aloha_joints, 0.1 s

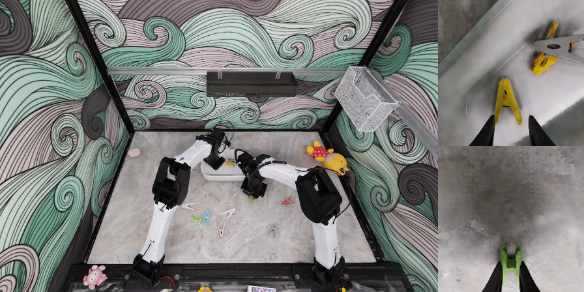R joints 35 121 87 -58 0 60, 314 -86 15, -3 -2 -100, -42 -91 3, 18. L joints -25 135 112 -51 0 17, 477 82 35, 26 -12 -96, -66 -75 -9, 37. Camera -118 74 872, 65 -1 -76, 0 -100 1
[-0.433, 2.360, 1.961, -0.882, 0.003, 0.302, 0.40, 0.606, 2.113, 1.512, -1.016, -0.008, 1.044, 0.19]

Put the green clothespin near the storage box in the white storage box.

[-0.427, 2.168, 1.927, -1.048, 0.006, 0.402, 0.42, 0.598, 2.083, 1.557, -1.113, -0.014, 1.040, 0.00]
